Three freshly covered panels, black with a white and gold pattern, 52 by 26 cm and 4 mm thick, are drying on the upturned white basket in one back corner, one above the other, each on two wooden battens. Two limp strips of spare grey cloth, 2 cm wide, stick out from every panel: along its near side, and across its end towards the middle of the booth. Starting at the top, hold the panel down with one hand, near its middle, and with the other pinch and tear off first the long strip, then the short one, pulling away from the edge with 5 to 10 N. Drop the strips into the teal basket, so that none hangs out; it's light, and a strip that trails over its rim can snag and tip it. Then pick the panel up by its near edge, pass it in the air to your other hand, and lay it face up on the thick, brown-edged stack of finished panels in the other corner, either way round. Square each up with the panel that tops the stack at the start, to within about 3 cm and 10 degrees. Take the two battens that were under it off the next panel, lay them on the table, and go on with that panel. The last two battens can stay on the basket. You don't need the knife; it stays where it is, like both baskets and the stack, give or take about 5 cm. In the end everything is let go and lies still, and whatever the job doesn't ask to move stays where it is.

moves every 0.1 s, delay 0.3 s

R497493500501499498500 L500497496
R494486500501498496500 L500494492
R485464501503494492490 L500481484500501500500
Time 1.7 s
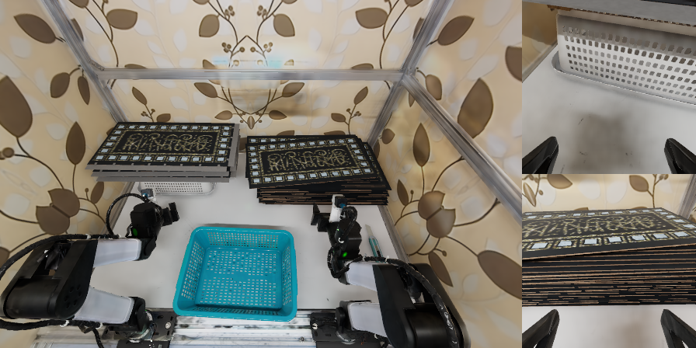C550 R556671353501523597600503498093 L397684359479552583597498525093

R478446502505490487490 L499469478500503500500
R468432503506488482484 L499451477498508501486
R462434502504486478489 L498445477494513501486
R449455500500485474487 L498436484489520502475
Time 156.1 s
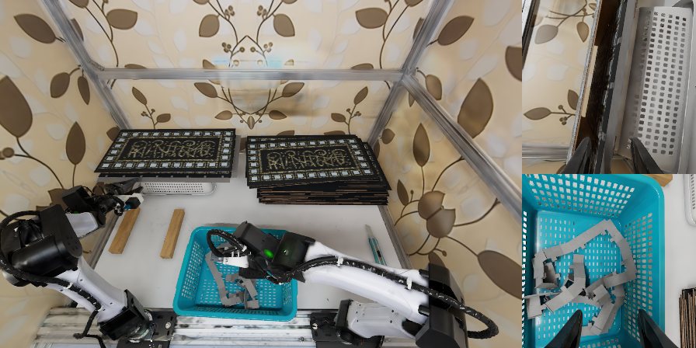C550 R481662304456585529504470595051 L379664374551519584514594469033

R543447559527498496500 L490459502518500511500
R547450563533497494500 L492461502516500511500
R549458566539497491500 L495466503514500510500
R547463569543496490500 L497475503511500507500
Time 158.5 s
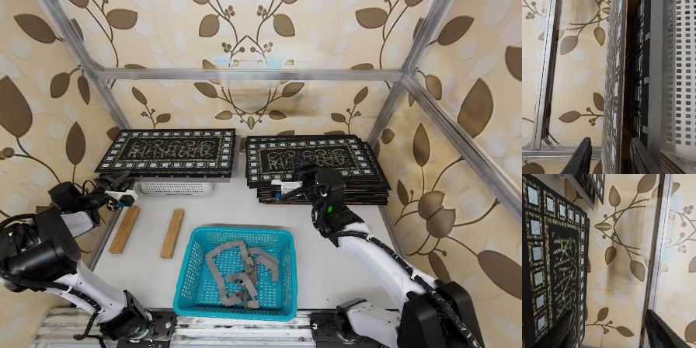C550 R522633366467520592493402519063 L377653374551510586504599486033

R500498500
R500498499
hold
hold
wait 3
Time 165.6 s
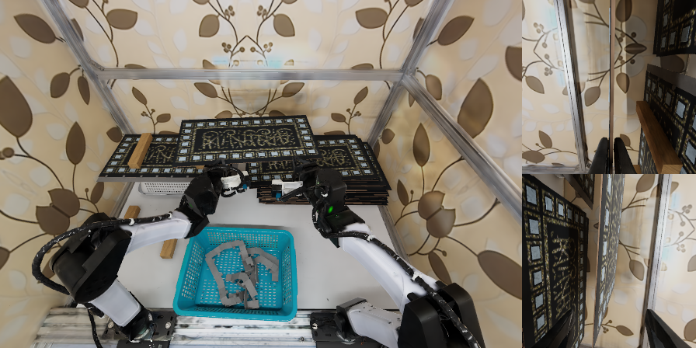C550 R522633366467519593494402518063 L461638379513500599497600500004

R491501534518498509490 L500504500
R490487532518498508480 L500504500
R489479531517498507485 L500503500
R490473525514498506486
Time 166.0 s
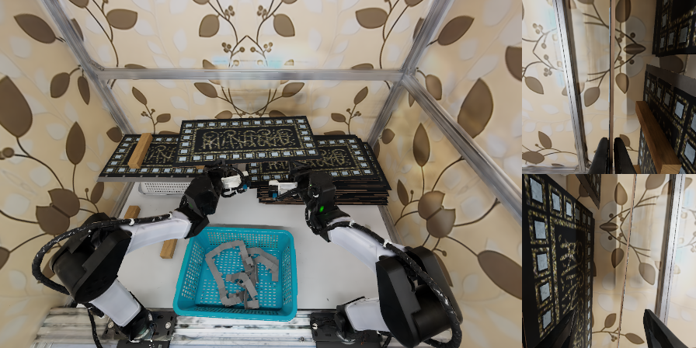C550 R520644374467517593496401516057 L462638379513501599497600500004

R492474520512499504493
R495476511509499503462
R497480507507499503466
R498485504505499502486
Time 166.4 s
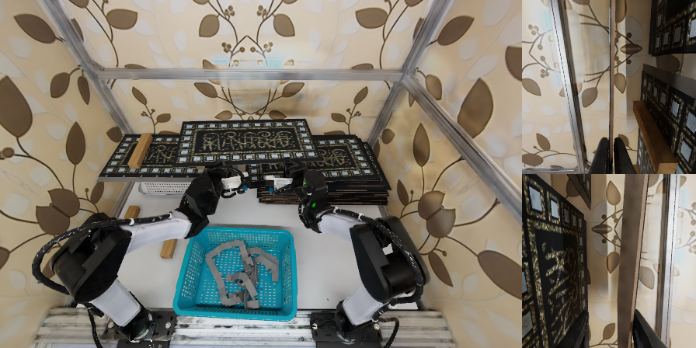C550 R517646383466507594501400508036 L462639379513502599495600498004

R498491503503499500500 L500497500
R498491504503499500500 L500497500
R498492503503499500500 L500497500
R498492503503499500497 L500497500501500500527
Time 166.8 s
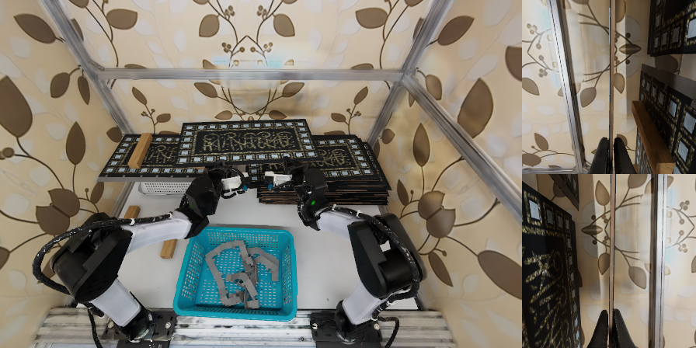C550 R517642385466502594503400503004 L462640379513503599496600498004

R498495502 L501499501500501501527
R499495502 L501503497499501502523
R499491501503500500497 L500509494496501504505
R506491501504500499497 L499510483496501504516
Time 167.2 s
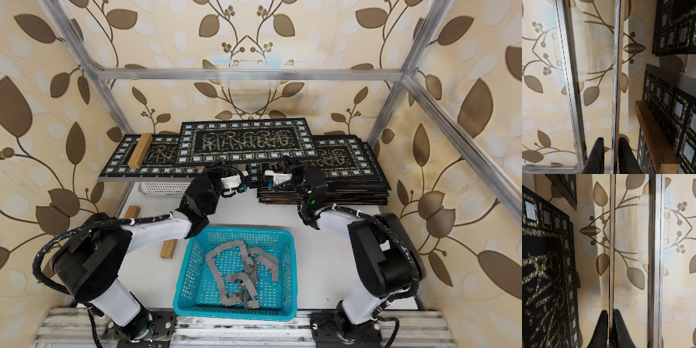C550 R517642385465502594503400503004 L461638379512499599498600501021

R513492501504500499497 L497511473496501504514
R532495502504501500497 L494509467493499501520
R551497503504502501497 L489508467491496498513
R571501503504503501497 L481507477485491489511
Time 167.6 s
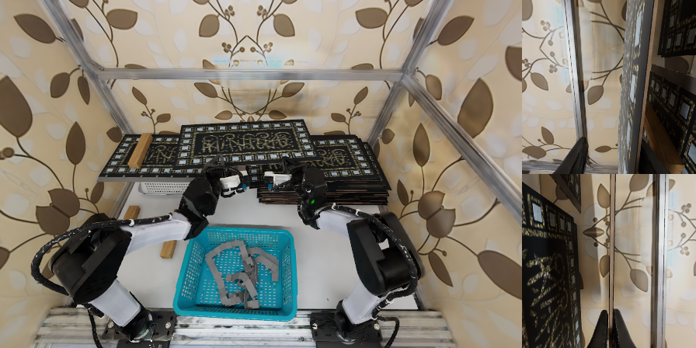C550 R516643385463503593502400504004 L461636377513497599500600503044

R583506501504504501497 L472509485479486482505
R581504499504501502497 L467518495471483477500
R571497497507497502497 L468527501465482474500
R562491495509493502497 L467534506461482472500
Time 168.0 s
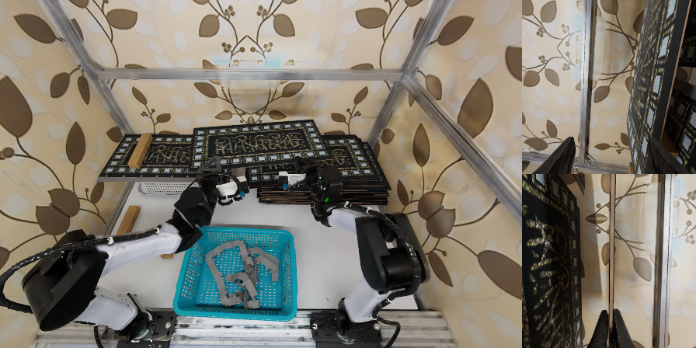C550 R533646388465506594500400506004 L461629367515494599514599504064

R559487496511491502497 L464541506458482471500
R554487498511490501497 L459553517456481471500
R552487500512490500497 L458561524456482470500
R540492499511492499497 L461574538455483469500
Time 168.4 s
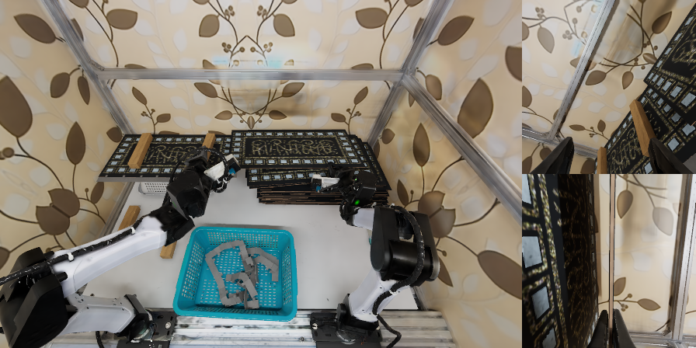C550 R564655388473510596501401511004 L456620368506507600551586491065

R528499498509492499497 L465587546454486469500
R510500497507493500497 L469591549453487468500
R497499498507493500497 L471587546455488466500
R492491498507494500497 L476581536459490469500
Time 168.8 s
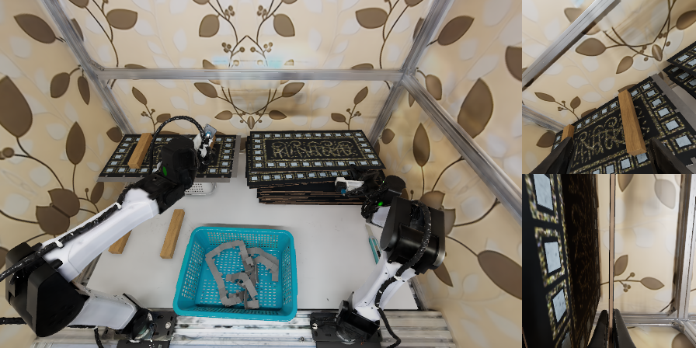C550 R585659389471506595502400507004 L445620383498529596582555485065

R494486498507496500497 L480579526462491473500
R496483498506497500497 L486577511467494482500
R497484499505498501497 L491573501471496490500
R497486499504498501497 L493565490475498497500
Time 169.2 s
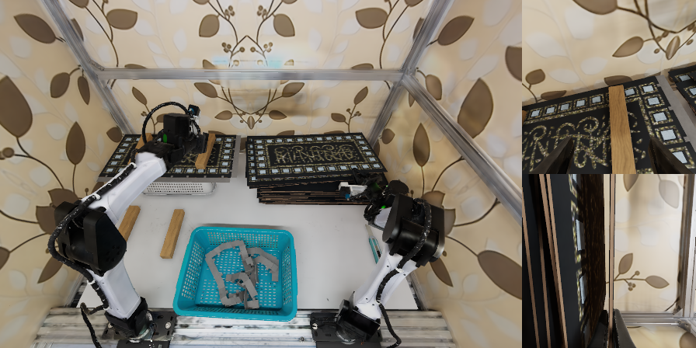C550 R587663389467504594501400505004 L436633406504551586597517485065

R498487499503499501497 L492554487479499501500
R499488499503499502497 L489545484481499503500
R499490499 L487540483483498504500
R499492500 L486539484483498505500
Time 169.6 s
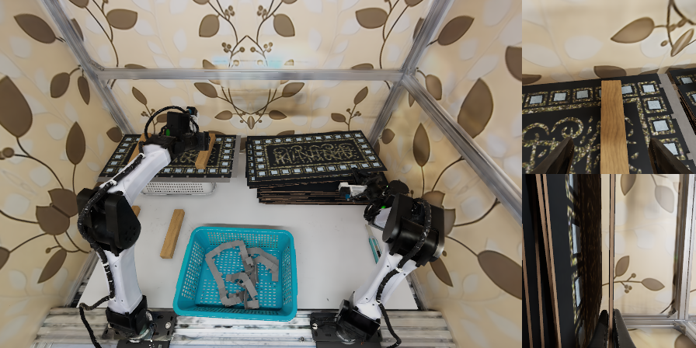C550 R586662388465502594500400503004 L436643413511560580599499486065

R500494500 L486539484483498505500
R501496500 L486539484483498505500
R501497500 L486539484483498506500
R501497500 L487538483483498505500
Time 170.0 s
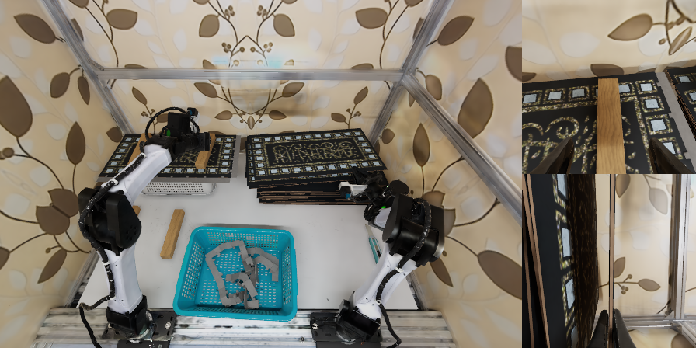C550 R586660388464500593502400501004 L437644413513560579599498485065

R500497500 L490532483485499505500
R500497500 L493523484488499504500
R500497500 L495516486491500503500
R501497500 L497512489493500503500
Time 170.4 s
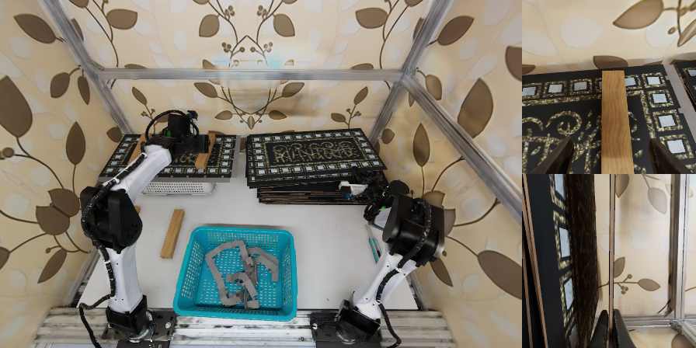C550 R586660388464500593503400501004 L435649412511564576599498487065

R501498500 L497509491495500502500
L498506494496500502500
L499503497
hold
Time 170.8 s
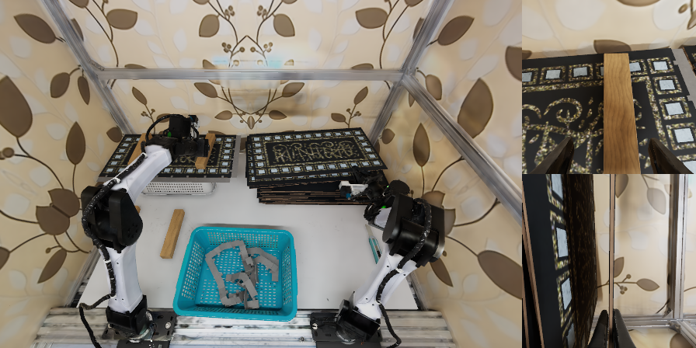C550 R586660388464499593502400500004 L434652410510570571599499487065

hold
L500497502
L501497502
L501498502
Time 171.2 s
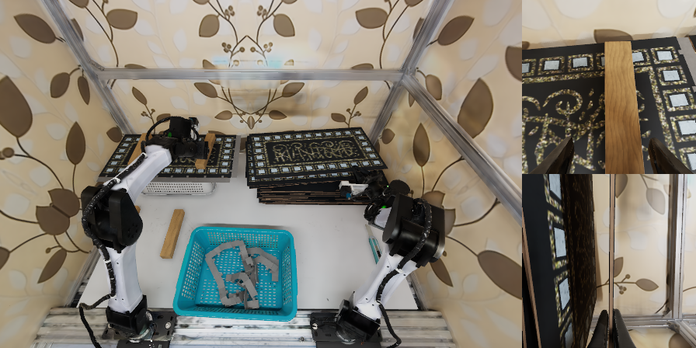C550 R586659388464499593502400500004 L433654408509572568599500487065

hold
hold
hold
hold
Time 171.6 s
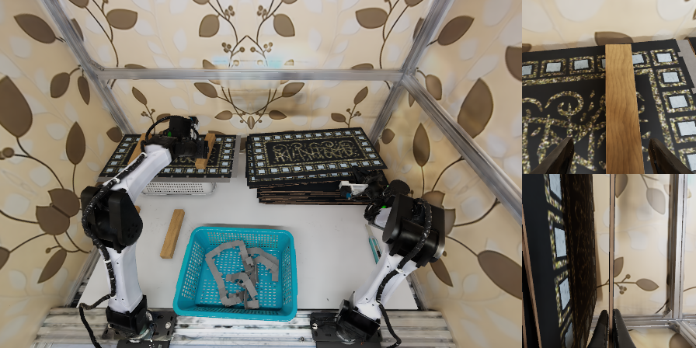C550 R586659388464499593502400500004 L433653408509572569599500487065

hold
hold
hold
hold
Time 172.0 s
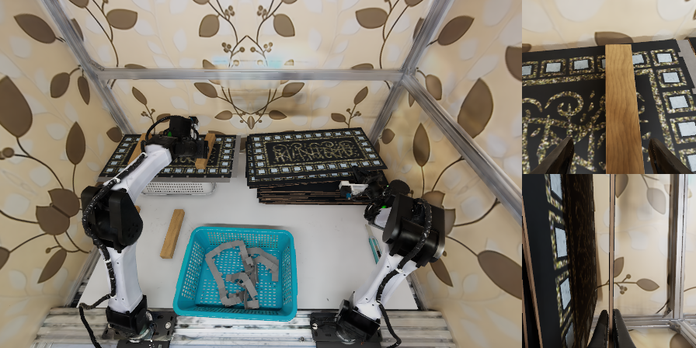C550 R586659388464500593502400500004 L433654409509572569599500487065

R499502499499500500497 L504499502
R497504498498501500497 L506498503501499500500
R495509496497501499497 L509503504500498500500
R492513493496502499497 L509509504
R490519491495502500497 L509518502
R487524490493502501497 L507524500
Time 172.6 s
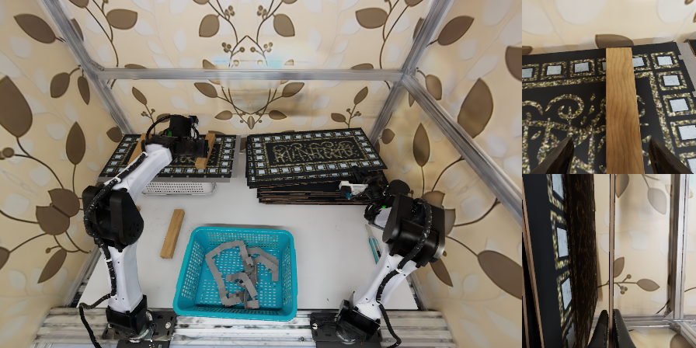C550 R586660388464500593502400501004 L433653410508571570599501488065

R487522491494501501497 L503526499
R489517492495501501497 L502528499
R492511494496501500514 L503521500
R494507496496500500500 L503514501502498498500
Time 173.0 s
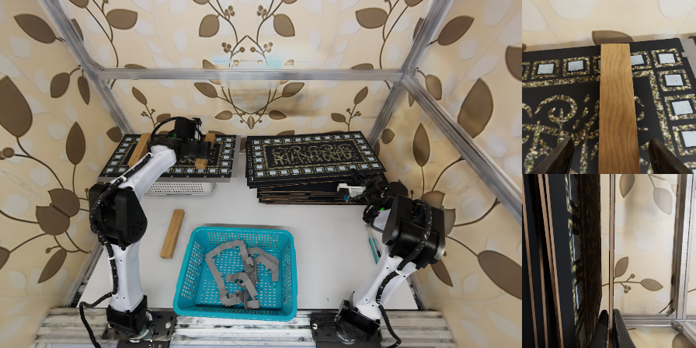C550 R584663386466503594501400504004 L435658410507572569599501488065

R494507496495500500507 L503508502502498498460
R494513497492500501500 L503507500501498498460
R495517497488501500504 L503505499500499499474
R495518497485502499506 L502506499500499499484
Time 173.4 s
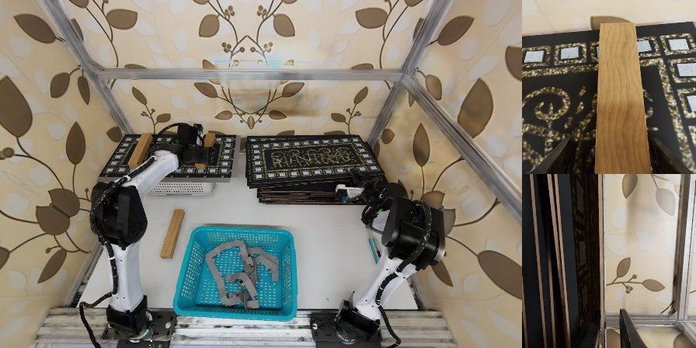C550 R583662386467504594500400504016 L435663410507572569599501489056

R495517498480503497510 L502499498500499499484
R496517498475505495507 L502493497500499499484
R497520498471506494509 L499479490
R497526496467507494506 L497464483
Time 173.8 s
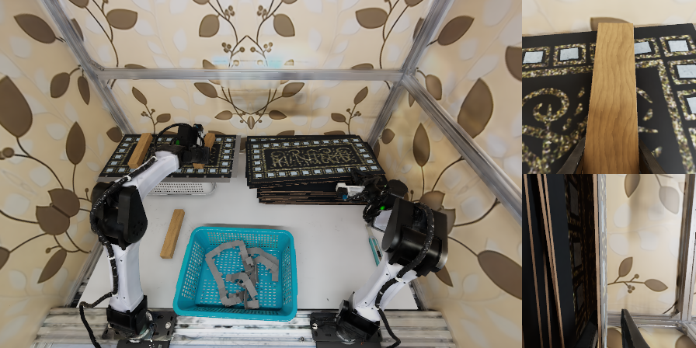C550 R583661385468510594500401511020 L435663411507572569599501489036

R497533493464508494509 L485462463500498499490
R497537490462508494506 L474460443
R496538487462508494509 L463464427503497498490
R496536485462507494506 L457467424505497498490
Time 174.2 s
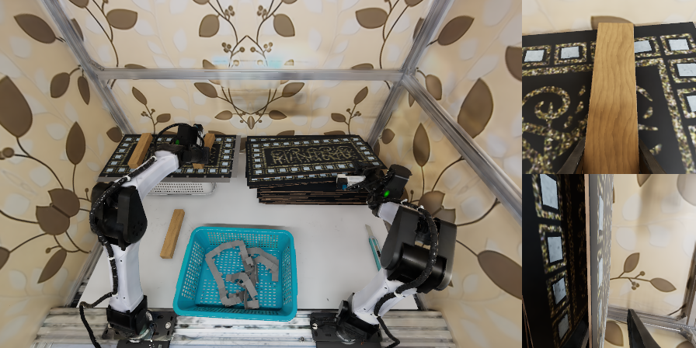C550 R583655387476528593495404527032 L435663409506573568599501489036

R496535482468505495505 L453473427507497497490
R496534480473503497500 L455477430508498498490
R497538467478501499500 L459480431509499498490
R498535457483500500500 L461481431509500498490
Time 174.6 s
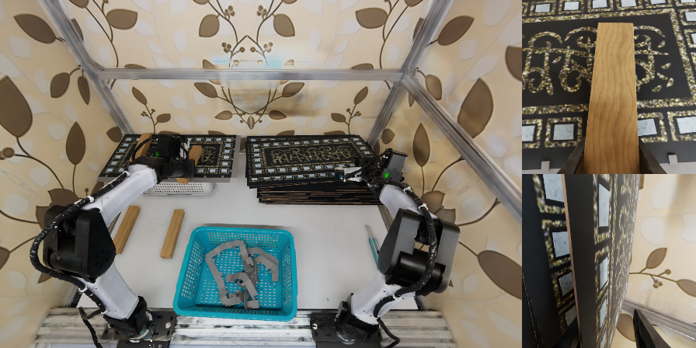C550 R584655389487552585493414551042 L423659384503577564600502493036

R497528455488499500500 L462483430508501498490
R497524457490498500500 L462486428506501499490
R496520468492497500500 L469501434504503499490
R491524473490497502500 L477517440502504499490
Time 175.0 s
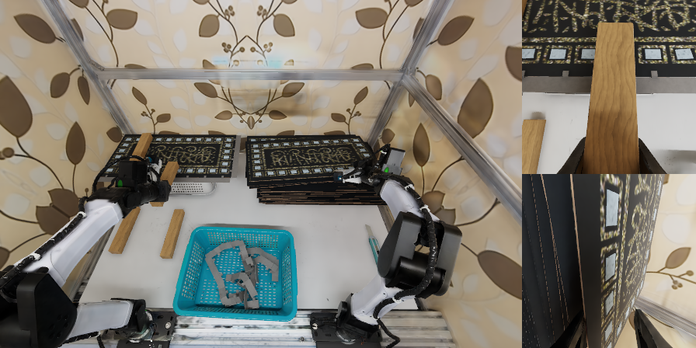C550 R583658382491563577493422562043 L407656360499574567600501500036

R481518469488496503500 L491545460500506499490
R474509463488496504500 L502563476500508498490
R461501458490495504500 L508571492502508499490
R448501458491494505500 L506566503507507500490
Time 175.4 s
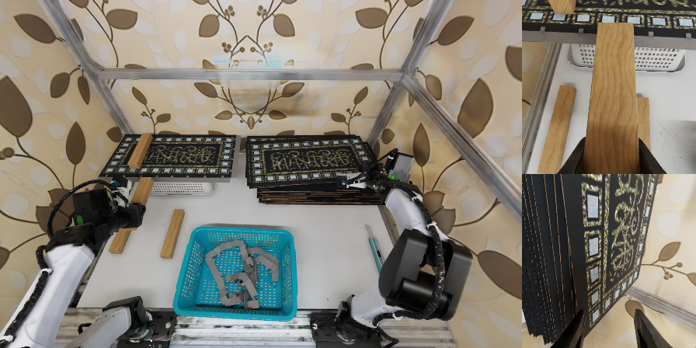C550 R584653376494560580492420560043 L393658339495572569600501506036

R432515465493492506500 L502547512512505501490
R426527473495491507500 L499532518515504502490
R423536482497491507494 L497511523517503503490
R424533490501492506494 L497503523516502503490
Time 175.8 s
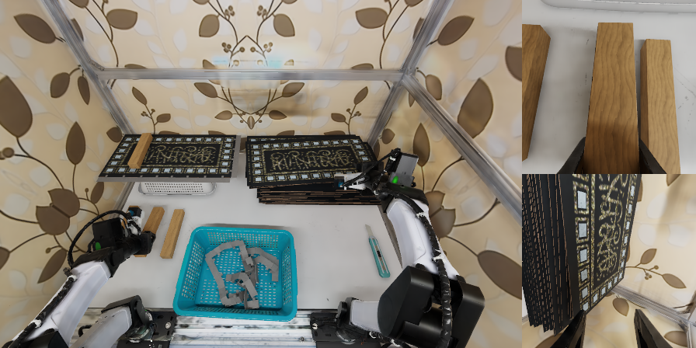C550 R573640367490555583489417554043 L395688328501580560600498502036

R425527495505493505493 L498500516512502502490
R426522497508494504500 L499499511510502501490
R436519499508496503500 L501496507507502500490
R446518501508497502500 L501495504506502500490
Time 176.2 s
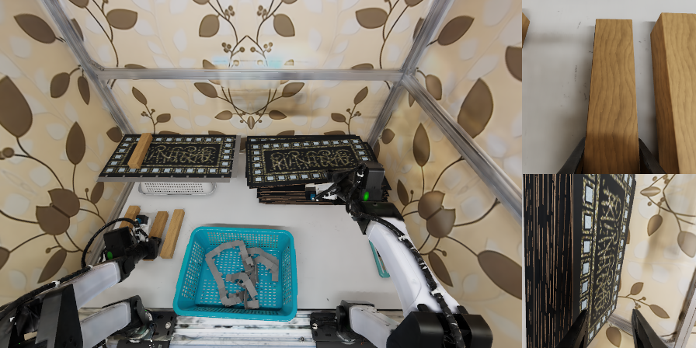C550 R546641361475549584487413547037 L394698331501576565600499500036

R465519503504500501500 L502494503505502500490
R478524504501501500500 L502494503505502500490
R491530503497502498500 L502494503504502500490
R497533502494502496500 L502495503504502500490
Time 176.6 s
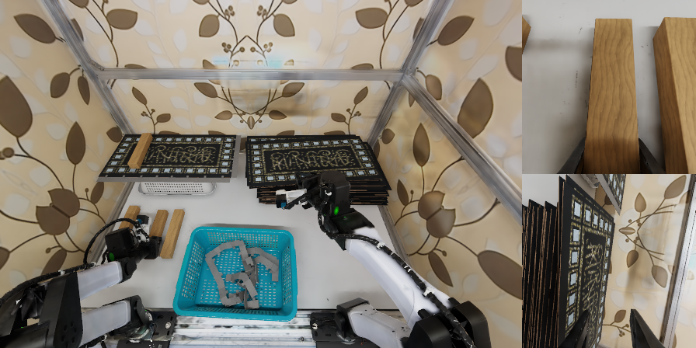C550 R523639360464535587488406532035 L394699333500574567600500500036

R499536500492501495500 L502495502504502500490
R499537499491501495500 L502495502503501499490
R498538499491500495500 L501496502
R498538498490500495500 L501497502
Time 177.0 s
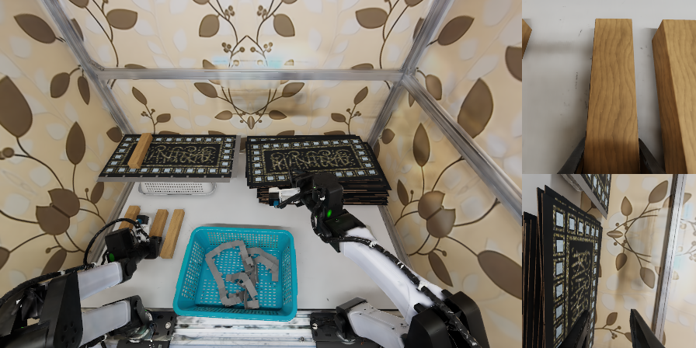C550 R519636361464527589491404526035 L394699333500573568600500500036

R498535498491499496500 L500498501
R499522498494499497500 L499498501
R500511498497499498500 L499498501
R500505498
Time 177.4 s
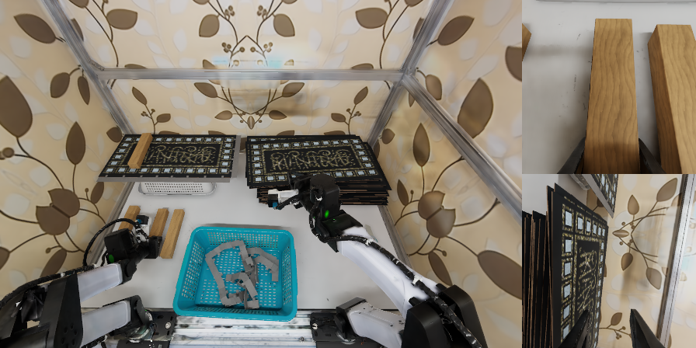C550 R519642361465532588489405530035 L395698333501572570600499499036

R500504498
R500503499
hold
hold
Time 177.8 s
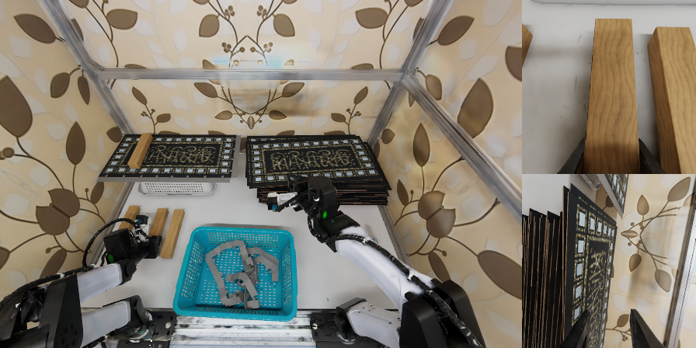C550 R519645361466535587488406533035 L394698333501571570600499499036

hold
hold
hold
hold
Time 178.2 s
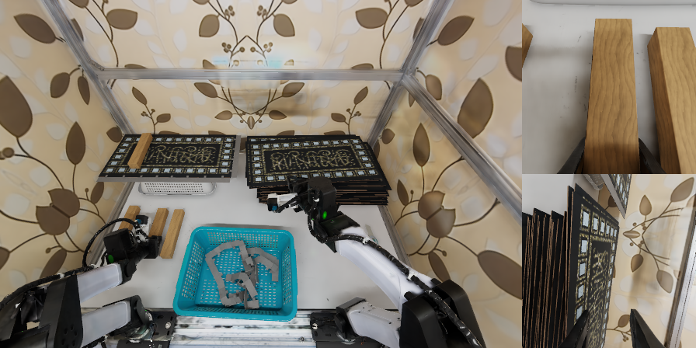C550 R519646361466536587487407534035 L394698333501571570600499499036

hold
hold
hold
L500500501500500501514
hold
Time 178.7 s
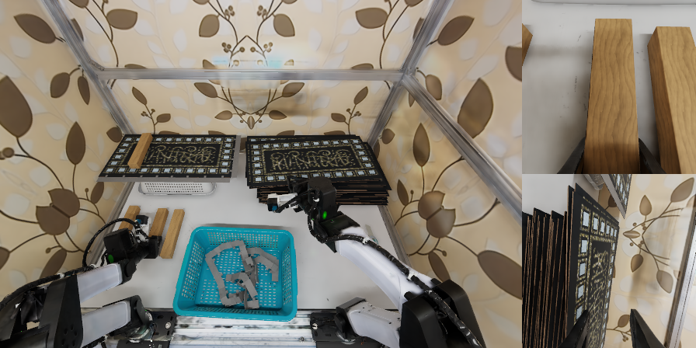C550 R519646361466536587487407533035 L394698333502571570600499499036

hold
L500502498499500500491
L500503497499500500491
L500503497499500500494
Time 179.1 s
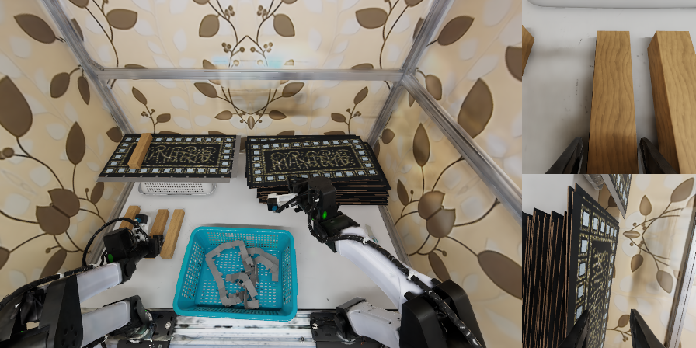C550 R519646361466536587487407533035 L394697334501571571600499499049

L501504497
L501504497
L501504497
L501497497499500500513
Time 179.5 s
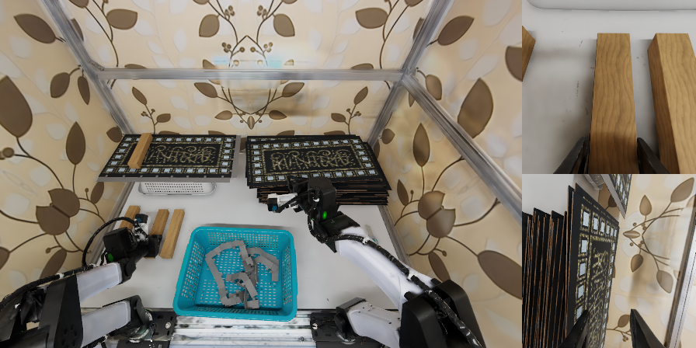C550 R519646361466536587487407533035 L394697334501571571600500499040

L501490497499500500513
L501471500499500500511
L500455503
L500437510496500499500
L502433510493499498500
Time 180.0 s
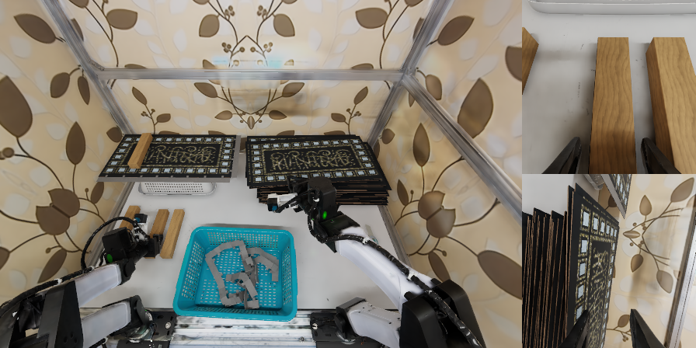C550 R519646361466536587487407533035 L394694334501569572600500499053

L504435510489499497500
L503438509488498496500
L496450518488498496500
L490461528488497496500
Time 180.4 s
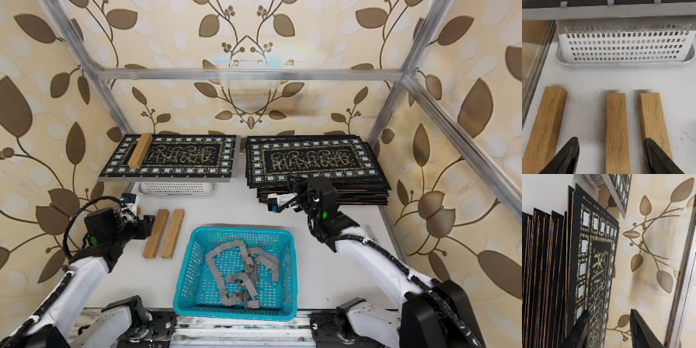C550 R519646361466536587487407533035 L393668343500563577600503498056

L480483544489497497505
L472494556491497497505
L466501566493497498505
L460500572496496499500
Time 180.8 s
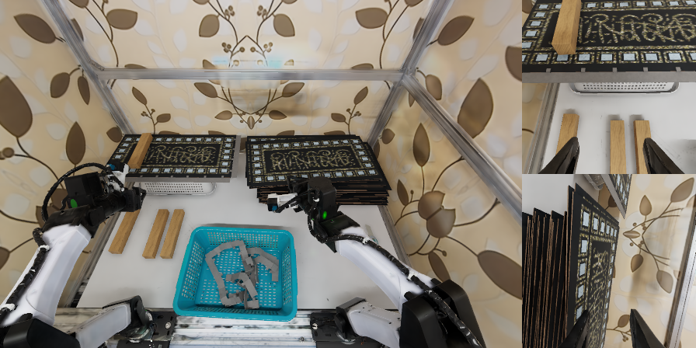C550 R519646361466536587487407533035 L391647354500566575600502498057

L460497575498497499505
L461496576
L465502567499499499500
L471509558
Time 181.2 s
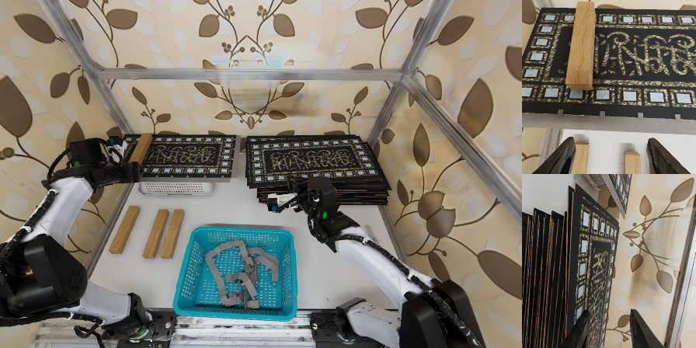C550 R519646361466536587487407533035 L380646378499571571600500502063

L482519538496500498500
L490524526496500498500
L496524511495500498500
L499518506496500498500
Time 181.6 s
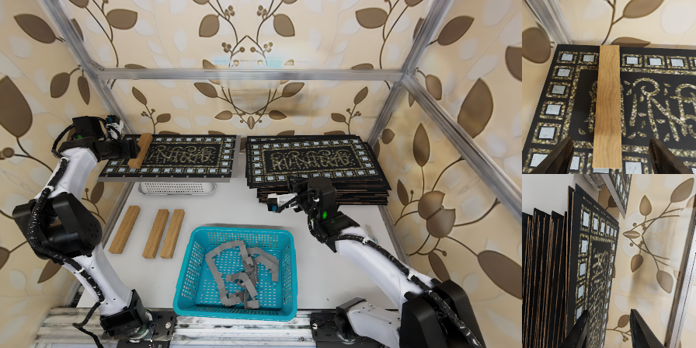C550 R519646361466536587487407533035 L369645403496569573600501504066

L500510503
L500506502
L500505501
L500506501
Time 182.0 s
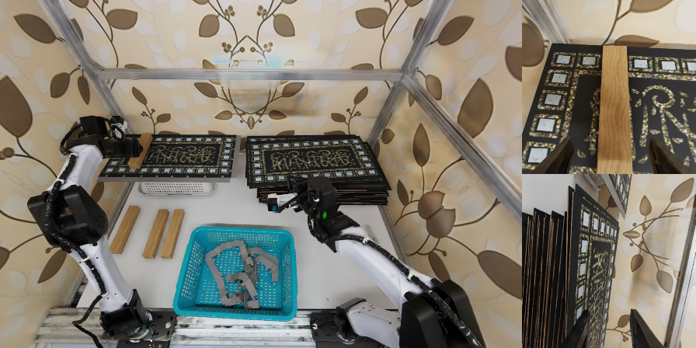C550 R519646361466536587487407533035 L367651407497571571600500504066

L500507501
L500507501
L501506500
L501505499
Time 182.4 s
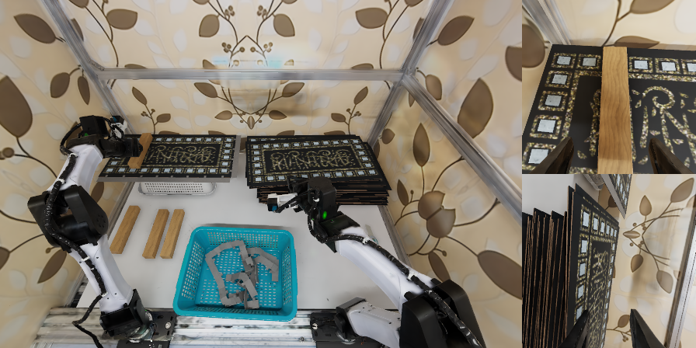C550 R519646361466536587487407533035 L367651408497570571600500504066

L501502499
hold
hold
hold
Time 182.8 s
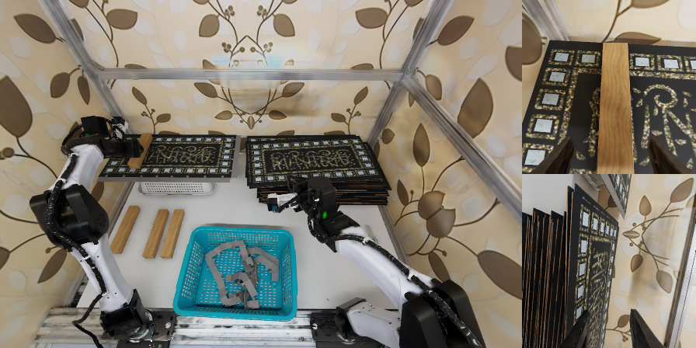C550 R519646361466536587487407533035 L367652408497572569600500504066

hold
L500502500
L500504500
L501510500
L501517501
L501523500
L501523501
L501520503503501501500
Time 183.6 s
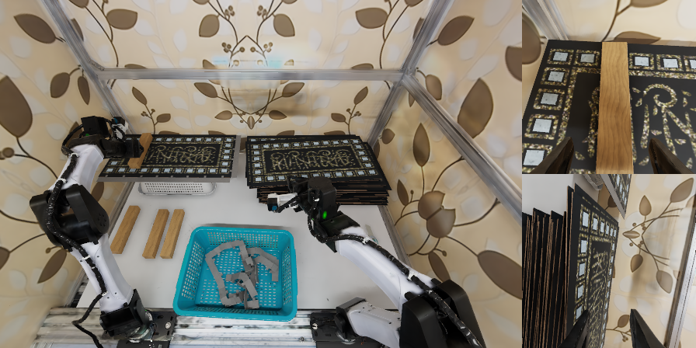C550 R519646361466536587487407533035 L367654408498572569600499504066

L501516504504501501500
L501510504504501501500
L500505504504501501500
L501505501502501501460
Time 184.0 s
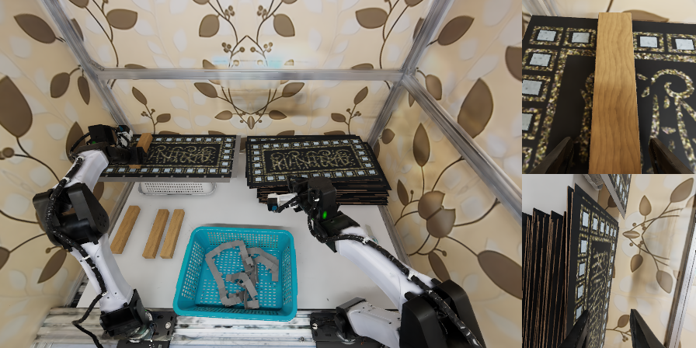C550 R519646361466536587487407533035 L367662407498574567600499504066

L502505500501500501460
L503505498500500500473
L501505498500500500485
L500499496499500500485
